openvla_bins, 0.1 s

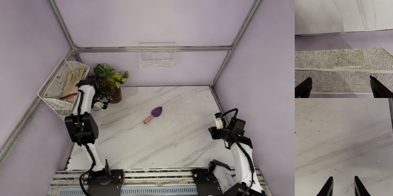R 413 200 813, -6 0 100, 100 -7 6, 32. L -400 53 841, -56 50 66, -6 77 -64, 90. Camera 888, 0 -63 -77

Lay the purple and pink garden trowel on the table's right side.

128 128 128 128 128 128 89 139 129 128 127 132 132 255
